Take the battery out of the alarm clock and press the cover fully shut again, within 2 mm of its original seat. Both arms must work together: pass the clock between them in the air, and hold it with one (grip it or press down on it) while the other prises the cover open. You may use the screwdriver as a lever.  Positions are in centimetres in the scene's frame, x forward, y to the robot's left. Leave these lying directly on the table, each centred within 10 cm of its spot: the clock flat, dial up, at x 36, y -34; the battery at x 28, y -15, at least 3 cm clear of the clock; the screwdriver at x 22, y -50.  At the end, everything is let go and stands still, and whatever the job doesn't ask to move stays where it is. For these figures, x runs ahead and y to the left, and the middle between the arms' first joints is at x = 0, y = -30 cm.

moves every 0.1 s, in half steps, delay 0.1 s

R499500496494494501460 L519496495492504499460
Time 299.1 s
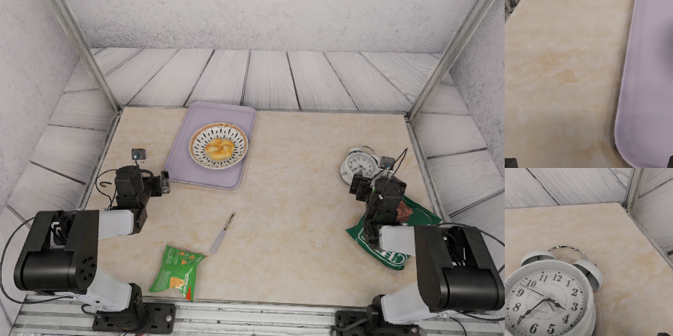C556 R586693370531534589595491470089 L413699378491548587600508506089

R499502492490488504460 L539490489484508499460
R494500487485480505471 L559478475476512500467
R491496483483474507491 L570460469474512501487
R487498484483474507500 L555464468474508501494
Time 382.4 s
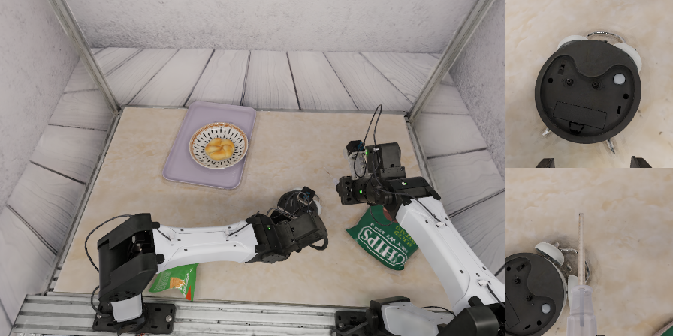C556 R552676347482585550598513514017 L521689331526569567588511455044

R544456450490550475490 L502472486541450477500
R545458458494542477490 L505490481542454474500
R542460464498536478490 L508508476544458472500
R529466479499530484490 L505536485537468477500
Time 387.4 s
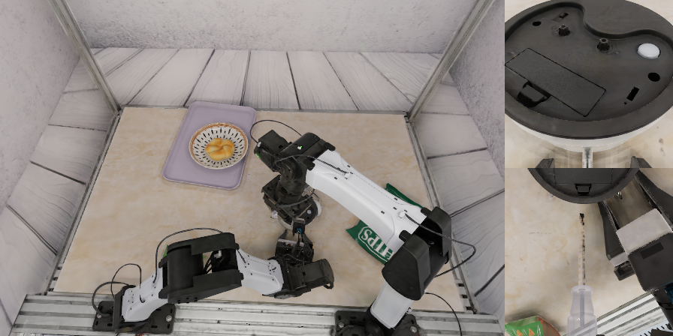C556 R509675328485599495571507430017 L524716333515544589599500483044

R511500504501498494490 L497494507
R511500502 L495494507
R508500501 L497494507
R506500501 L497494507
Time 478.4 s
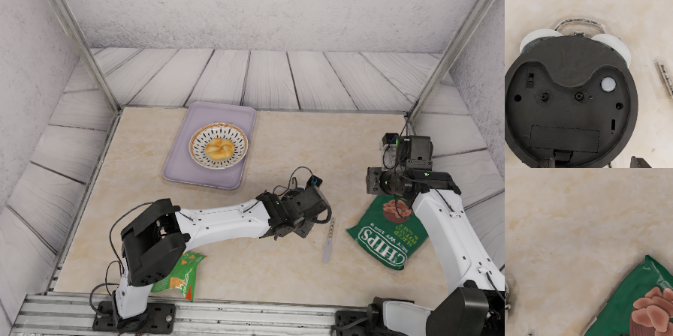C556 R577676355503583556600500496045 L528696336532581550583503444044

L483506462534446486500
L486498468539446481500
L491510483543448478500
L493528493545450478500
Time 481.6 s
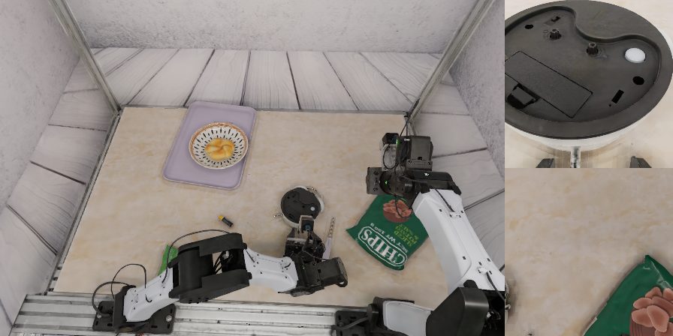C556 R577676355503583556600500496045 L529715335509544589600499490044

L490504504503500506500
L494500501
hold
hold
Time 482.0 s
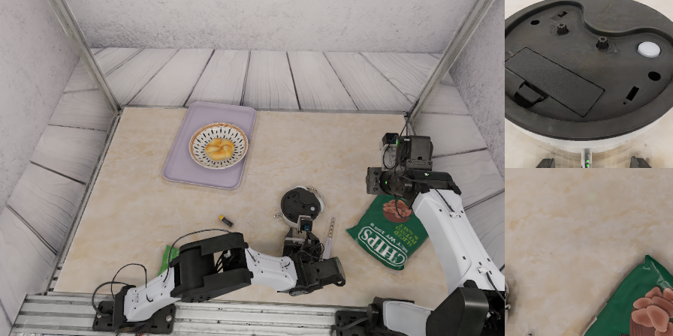C556 R577676355503583556600500496045 L528716335508544589600502490044

hold
L498498500502500500460
L498498500502500500460
L500498500500500500478
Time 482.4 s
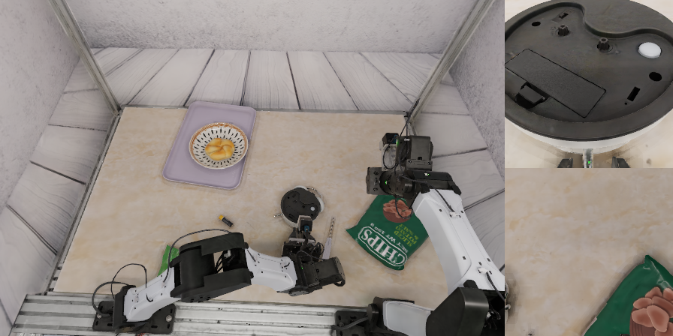C556 R577676355503583556600500496045 L528716336508543590600502490006

L502498500500500500494
L502498500500500500495
L502498500500500500495
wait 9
L504474499
L506448501
L506424501
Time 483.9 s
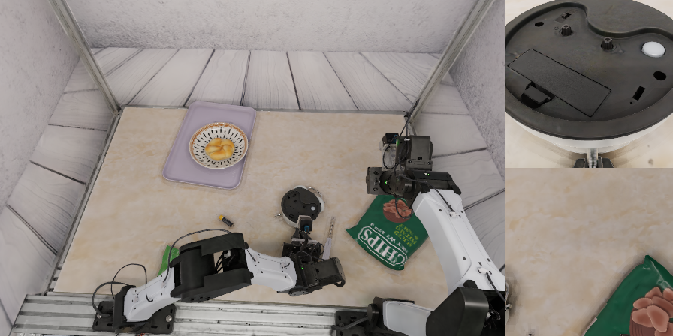C556 R577676355503583556600500496045 L528716336507543590599504490006

L506400501
L506382509496498487495
L508366521494496479495
L507382539484492468495
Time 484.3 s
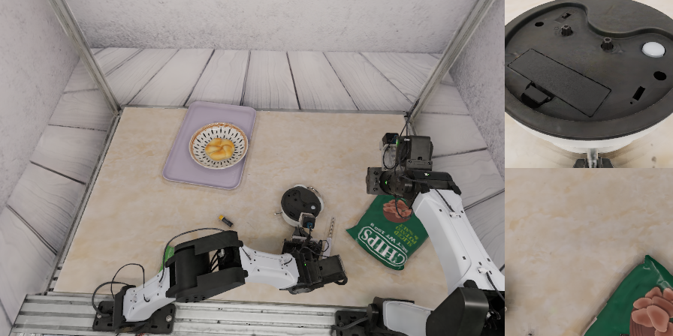C556 R577676355503583556600500496045 L527709335505548588599509489006

L501408553477488461495
L496440560470486459495
L496458556466486455495
L501456551465486451495
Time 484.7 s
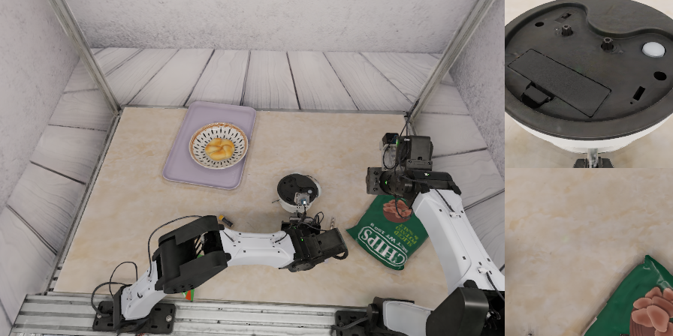C556 R577676355503583556600500496045 L524705345504560580600498497006

L508446547464486447495
L514430546468486443495
L516422546469486440495
L513424540467486441495
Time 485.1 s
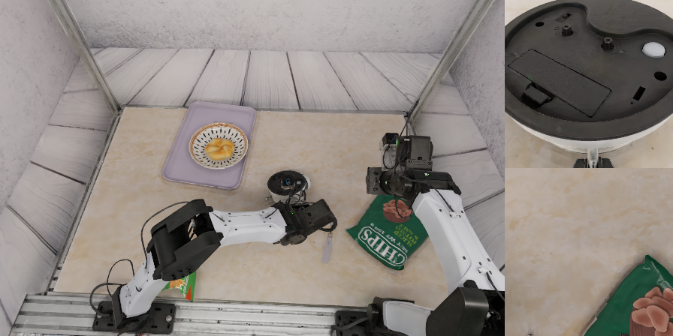C556 R577676355503583556600500496045 L520705353507573568598483508006

L511430539466486443495
R483506521508502499520 L508432533464488443495
R466510540516504497520 L505434530464488445495
R447514556524506498511 L504436522467490449495
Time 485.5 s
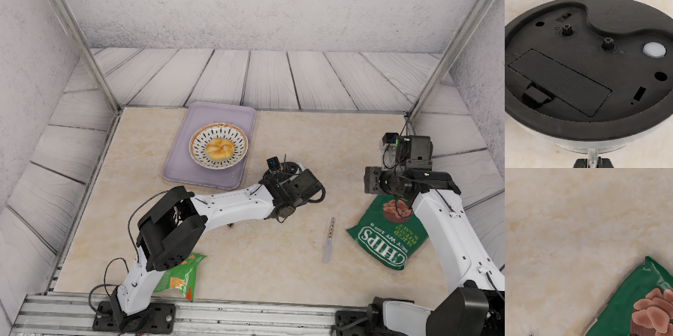C556 R575676357503581558600499496064 L518701361517581556591465522006

R438518562528510499500 L505438515469492453495
R444514563531516501500 L506442509472494456495
R442504561535518504500 L503440508472494456495
R439498557540520509500 L501438508472494458495
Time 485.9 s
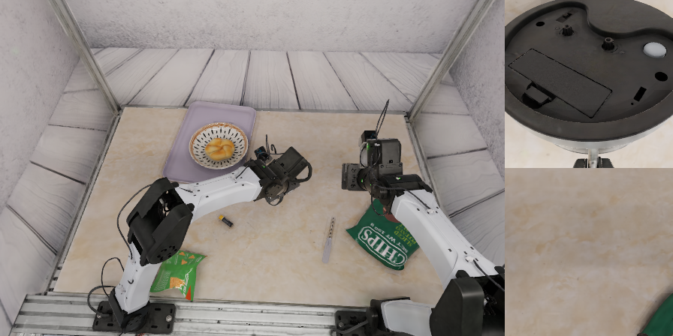C556 R563680365503574567600500496065 L516697365526584547583455533006

R438496552539520511500 L501438508473494460495
R434492542541520515500 L497434507472492458495
R429488537542520519500 L495428507472492456495
R440486529538518518500 L497428505477494459495
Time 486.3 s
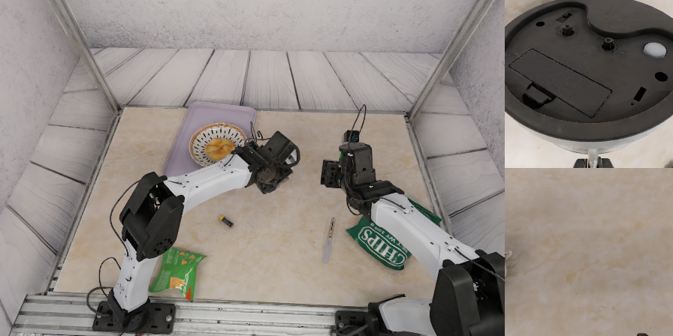C556 R550681369502563578600506493065 L513694369536586537574450545006

R437484521539518524500 L495420505476494457495
R436482515539518528500 L493410505476494454495
R444486508533516525500 L496412503480496457495
R441482502533516529500 L495400505480494455495
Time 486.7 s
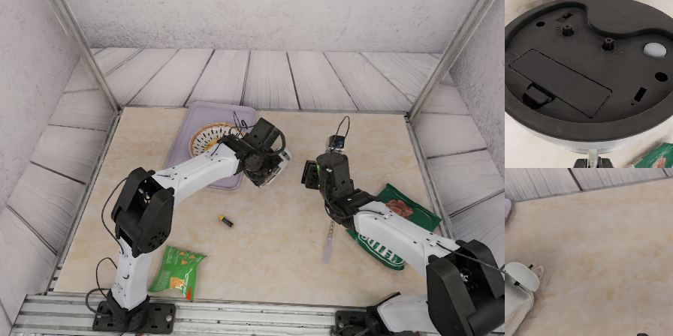C556 R537680370498551586598517492065 L508691371544585528564448556006

R440478494536518532500 L495386507481494451495
R452484492530514529500 L503388506486496454495
R451486484528514534500 L497374509487496449495
R450480478531514539500 L498356511488498443495
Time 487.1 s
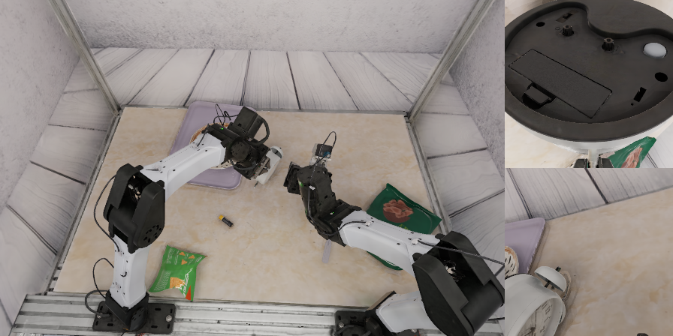C556 R528679369495540591595529492065 L504689373550584521555451567006

R464484482526514532500 L507362507495500448495
R459486473525512536500 L499350508496500444495
R460480466526512542500 L496344503494500442495
R455482453525512548500 L492342499492502441495
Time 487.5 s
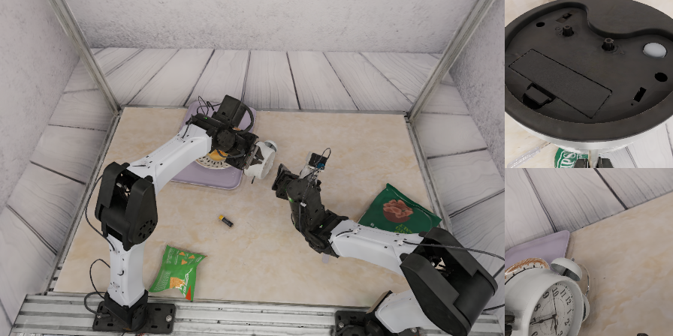C556 R519677364492527596589546495065 L499680375561577515542452577006

R451484444525508550500 L488342502494500440495
R463482441524510555500 L493348495498504443495
R471482440522512557500 L498354488499506447495
R477482439519510560500 L509370482505510457495
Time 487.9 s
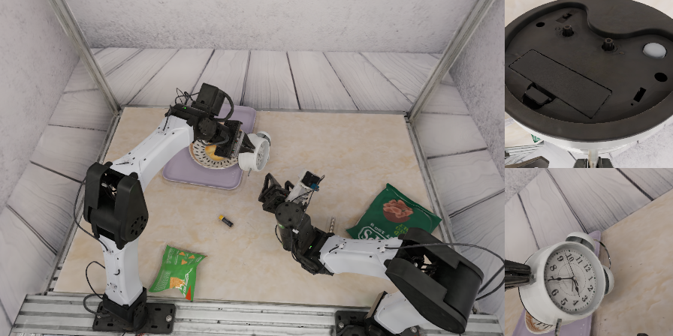C556 R508676354485515598576565501065 L493672378572568513529454584006

R483482438517510560500 L517384483510510464495
R489486449512508559500 L521394482513512469495
R489488459510508557500 L521400482515512471495
R493494493508508543500 L520402484515512471495
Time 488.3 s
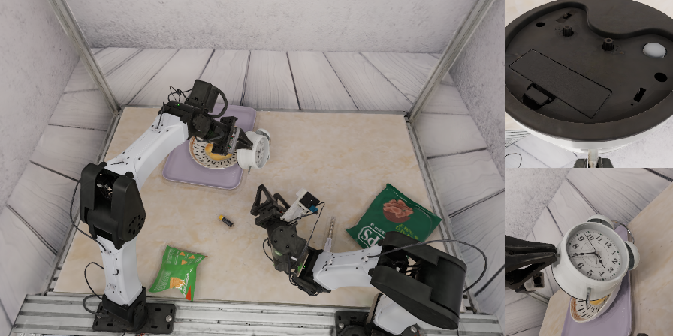C556 R503674345483505598556582506065 L492669378574566511527456586006

R495498515504508532500 L520404486518510473495
R495498527504506522500 L520404486518510473495
R493492530503504516500 L518404489518510473495
R494496525502502510500 L518404489518510473495
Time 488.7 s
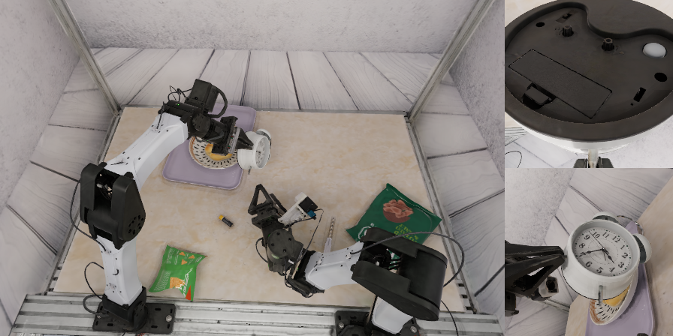C556 R501674348485501599546588506065 L492669378575566511527456586006

R495502519501500506500 L518406489518510473495
R493506517 L518406489518510473495
R491508518 L518406489518510475495
R491506518 L518406489518510475495
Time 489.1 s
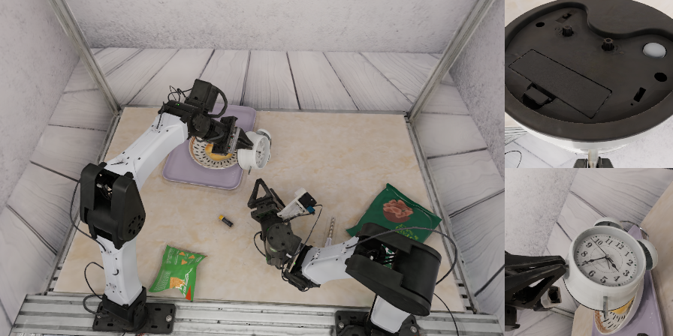C556 R501674351486501599545589506065 L492669378575565511526456586006

R493504516 L518406489518510475495
R495504509 L518406489518510475495
R497506505 L518406489518510473495
R496506503 L518410489518510475495
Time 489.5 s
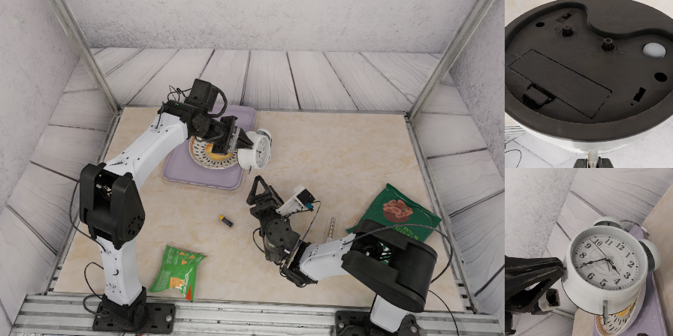C556 R501674352486500599544589506065 L493666377576564511526454585006

R496506503 L517428493515510479495
R496506503 L513450496511508484495
R498504502 L512466498508508486495
R498504502 L511472496506508487495
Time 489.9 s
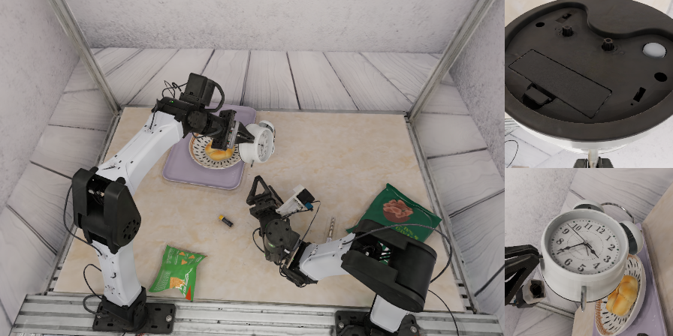C556 R500674353485500599544589506065 L493661377579560513525450583006

R498504502 L511472496506506487495
R498504502 L511472496506506487495
R498504502 L511472496506506487495
R498504500 L511472496506508487495
R498504500 L511472494506508489495
L509476494504506489495
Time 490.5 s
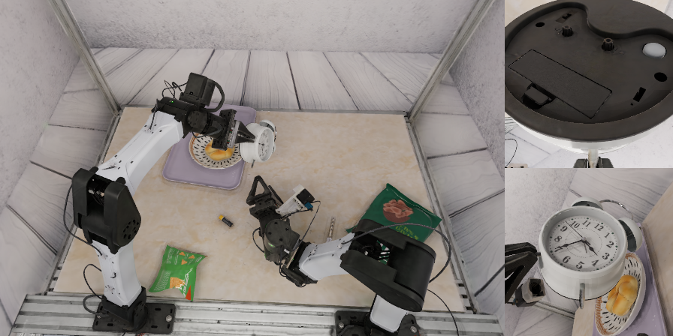C556 R500675353485501599544589506065 L494660377580559512525449583006

L508478497505506491495
L506478497505506491495
L506478497505504491495
L506480497505504493495
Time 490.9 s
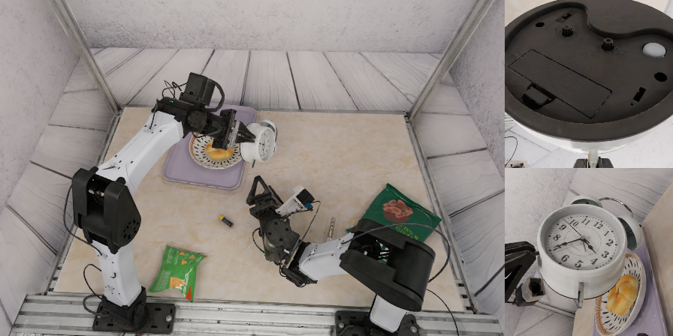C556 R500675353485500599544590506065 L494660377580559512525449583006

L506480497505504493495
L506480497505504493495
L506480497505504493495
R492498514498492498500 L506480497505504493495
R486496527496482499500 L506480497505504493495
R481494542489472498500 L504482497505504493495
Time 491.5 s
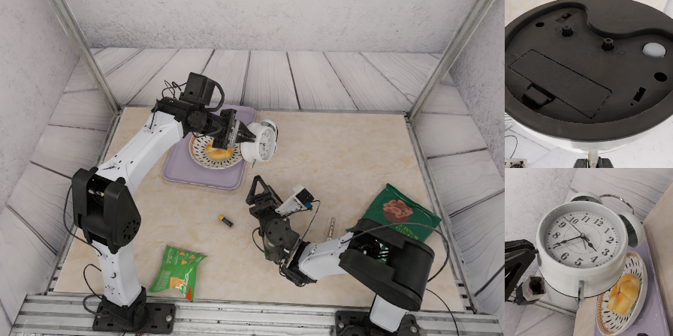C556 R500674355483500599543590507065 L495659377581557512524448582006

R475496545485462497500 L502488500503502495495
R472492537486458498500 L502494500
R470490528486458500500
R469496522488466500500 L498504502
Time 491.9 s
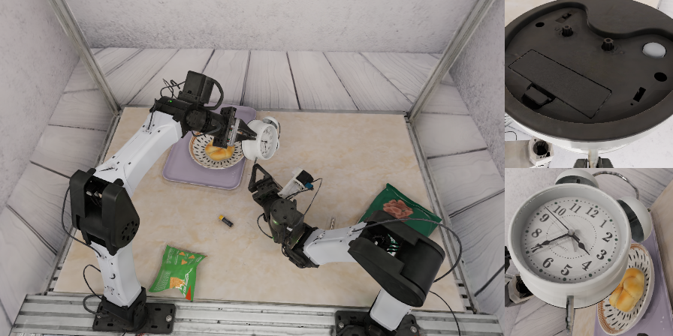C556 R498674363469507595542590507065 L495657376582555512524446581006

R469496518490476500500 L498504502
R474494515494484499500 L498504502
R481498509496490499500 L498504502
R490506510495494497500 L498504502
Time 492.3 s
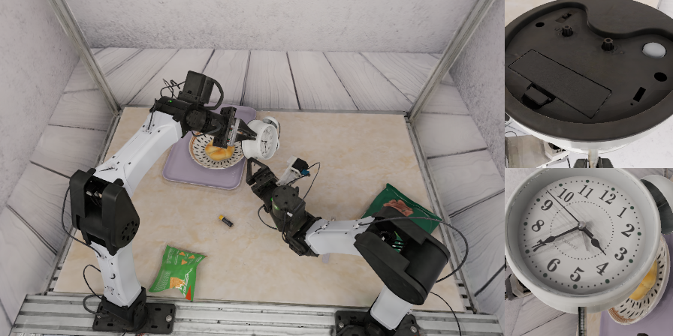C556 R494673367460509591541591509065 L495657376582555512524446581006

R494512511495496497500 L498504502
R495512515
R495508515
R493506516
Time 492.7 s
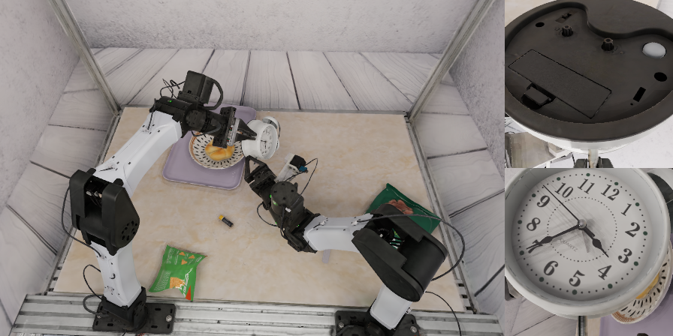C556 R493674368459510590541591508065 L495657376582555512524446581006

R496504511
R499504506
R502504502
R502504502
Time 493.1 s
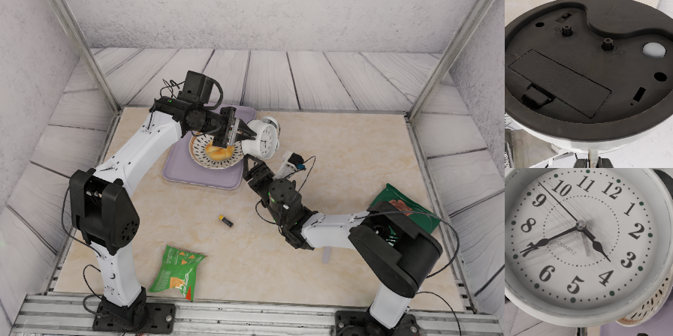C556 R492674370458511590541591508065 L495657376582555512524446581006

R502504502
R502504502
R502504502
R502504502
R502504502
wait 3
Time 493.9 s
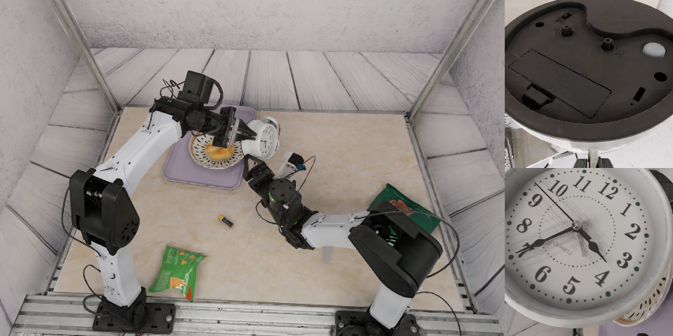C556 R493675370458511590542591508065 L495657376582555512524446581006

hold
R500500500500500500460
R500500500500500500460
R500498500500500500460
R500498500500500500474
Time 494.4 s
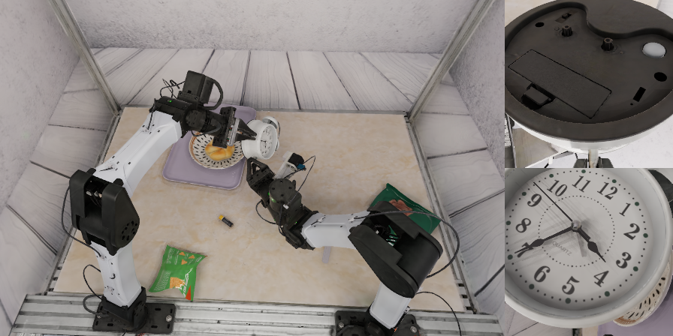C556 R493675370458511590542591508020 L495657376582555512524446581006

R500498500500500500487
hold
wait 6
L502502500500500500530
L502502500500500500530
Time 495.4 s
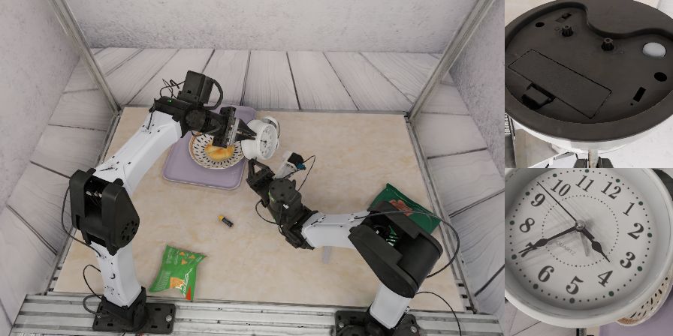C556 R492675370458511590541591508006 L495656377583555512524446581010

L500504498500500502521
R500478502509500506496 L495512495495498505500
R498466502512500510496 L493516493493498507500
R498466502512500510496 L493518493493498507500
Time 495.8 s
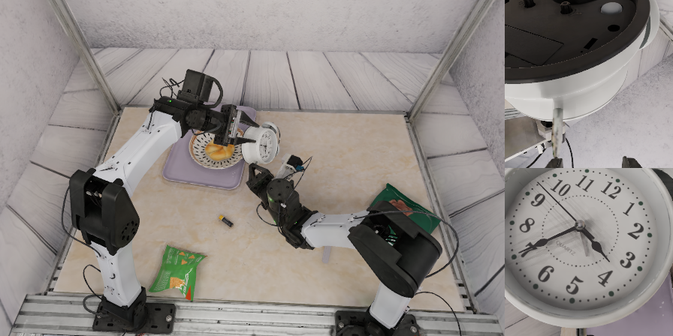C556 R493679369458518589546589503006 L496655377584552513523443579034

R499466504512502510496 L493516493493498507500
R499464504512502510496 L493518493493498507500
R499466504512502510496 L470504491493498507500
R499464504512502510496 L449490489494496509500
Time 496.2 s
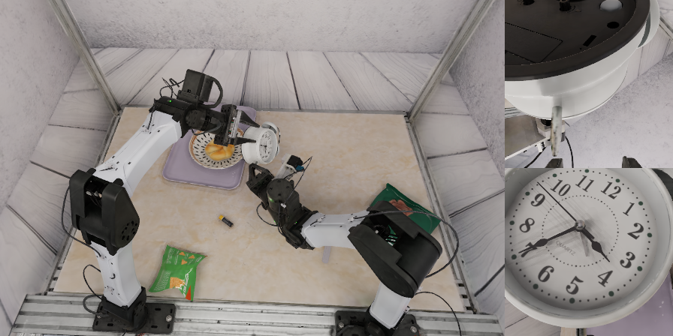C556 R493679369458518589546589503006 L496654377585552512523443579034

R499466504512502510496 L427484488500496514525
R499464504512502510496 L416482484507498517525
R503468504512500500496 L424496481519502525513
R507472505510498490496 L434512481526504530500
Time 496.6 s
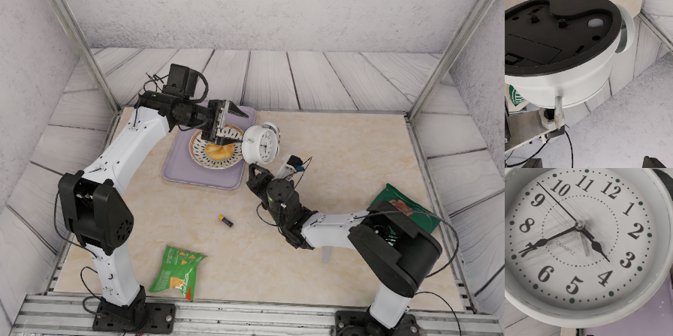C556 R493679369458518589546589503006 L485650379583553517524438575059

R513478504510494478496 L441528486531506537500
R517478503511492468496 L437544491532504541500
R520472499511488461496 L430554494530504545500
R522464496513486457496 L426558497529504550500
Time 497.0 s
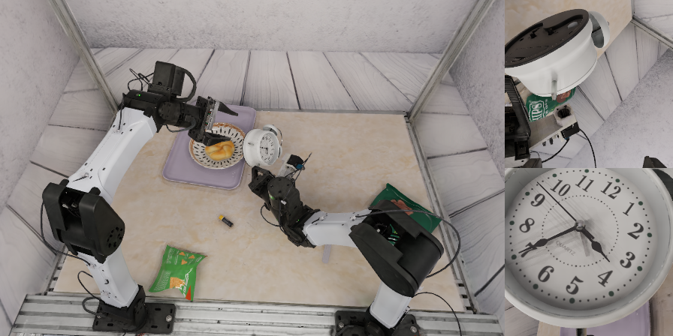C556 R496685370460528587560580502006 L479650378578558525534428560059

R523462492513482457496 L424552497531504551500
R523466492512480455496 L424550493529506552500
R525472490510478454496 L421550490527506552500
R526476487508478454496 L419548490528506554500
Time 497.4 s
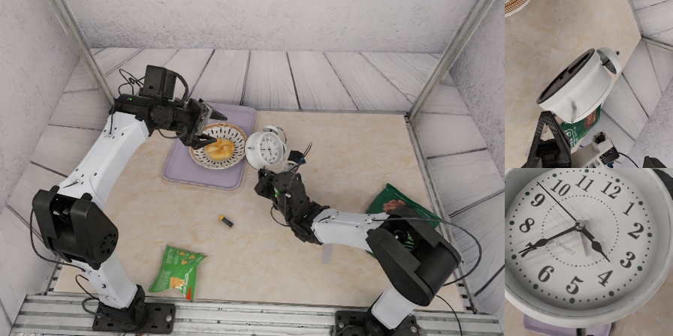C556 R501686368460539583577564507006 L470652380568565534550425543059

R528474485508476454496 L419550488526508556500
R527470483508474456496 L419548488526508556500
R529468481509472458496 L417546488524510557500
R529468479509470458496 L415544489523510559500
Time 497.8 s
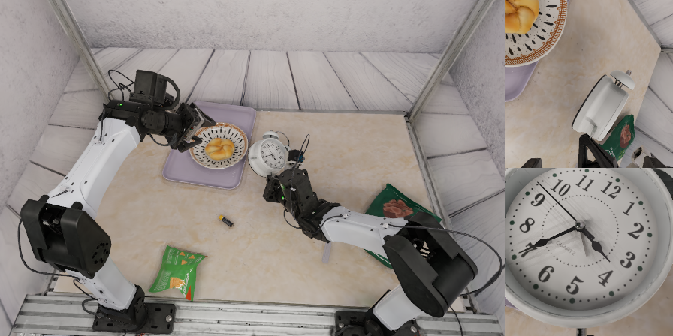C556 R506690365462552577588546513006 L462655379558570542564429530059

R528468477507468460496 L415542489521512559500
R530472474505468460496 L414542485519512562500
R531472470505466460496 L413542479517512562500
R531470468504464463496 L411540477515512562500
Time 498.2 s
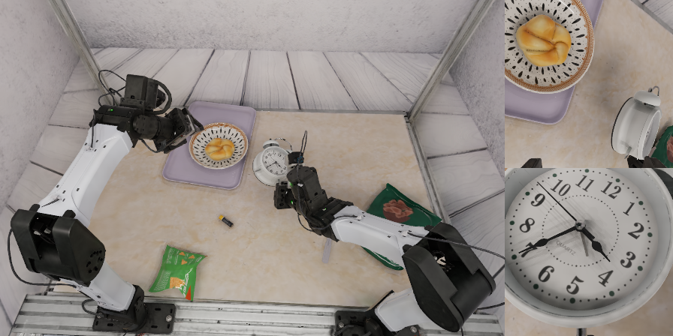C556 R514693358465565567594523526006 L452657379543575549582444513059

R531468466504462465496 L411538477513512563500
R532468464502460467496 L411536477513512563500
R528476465503460471496 L412538475509514563500
R524484465501462473496 L412536473507514564500
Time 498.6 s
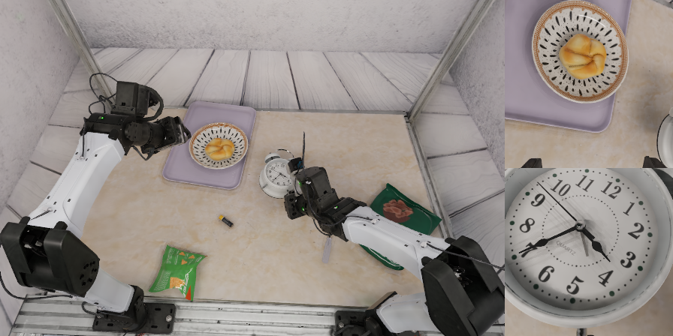C556 R521695351468576557591507541006 L442659376530578555593464501059

R514506475505468481496 L416532474504512560500
R505530485504474489496 L422532473502510557500
R499546494508484497496 L430528474499508551500
R494552503511490502496 L437528475496506547500
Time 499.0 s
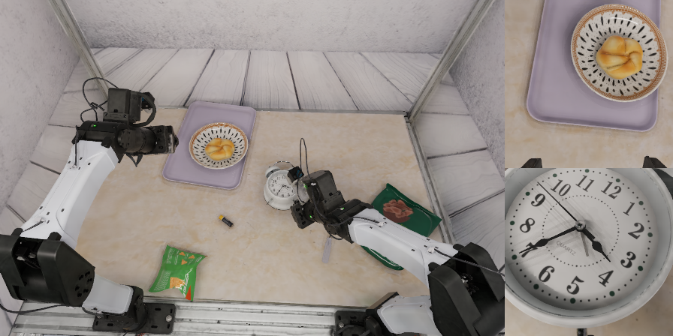C556 R525701345470582549585500552006 L434661375517580558599485492059

R486536515513494506496 L450526478494502536500
R480516524516496509496 L462526478493498528500
R477498532519496513496 L468526481491496520500
R477496530519496513496 L472524481491494516500
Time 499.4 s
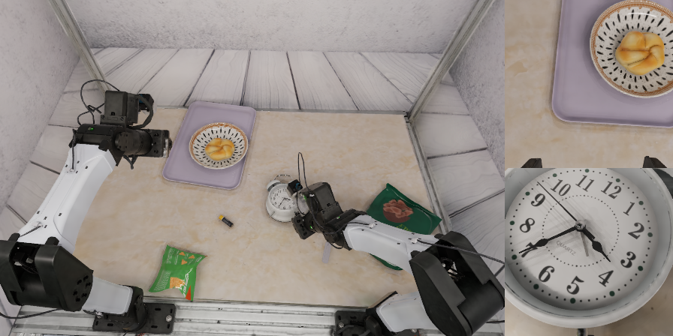C556 R526710344471583548585499553006 L430661374511580559599495488059

R482504524516498509496 L475524482490494514500
R483508519514498508496 L475524482490494514500
R486514515509498506496 L475524482490494514500
R492520510507498505496 L476524482490494514500
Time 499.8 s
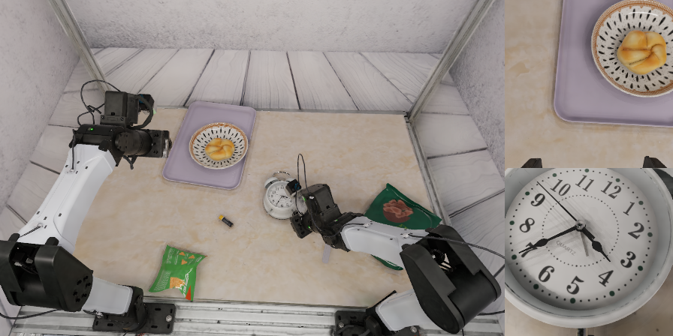C556 R524712346468580551584499554006 L430661374511580559599495488059

R494518503 L476524482490492514500
R498514498 L476524482490492512500
R501512494 L476524482490492512500
R501512494 L476524482490494512500
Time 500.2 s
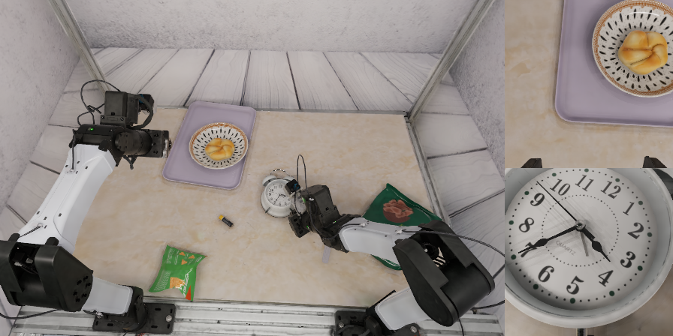C556 R523713348466578553584500554006 L430661374511580559599496488059

R501512494500498498531 L476524482490494512500
R501512494500498498531 L476524482490494512500
R503512493498498498521 L478524481490492512500
R504516489 L478524479490492512500
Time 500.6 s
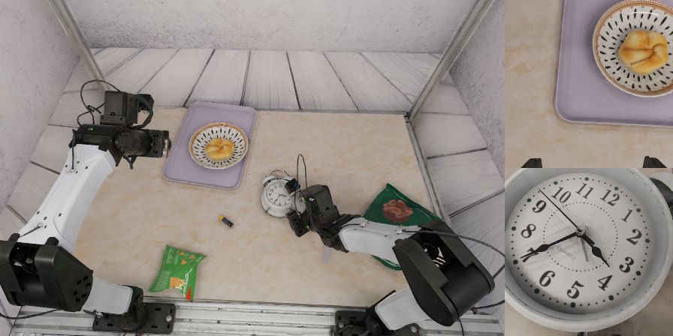C556 R523712348466576554584499554035 L430661374510580559599496488059

R504518487 L480522481490494510500
R506518489 L483518483492494510500
R506518489 L485518482491494508500
R506518489495500497500 L485518482491496508500
R512498476 L485518482491496508500
R520478464495500497500 L485518482491496508500
R531458454495500497500 L485518482491496508500
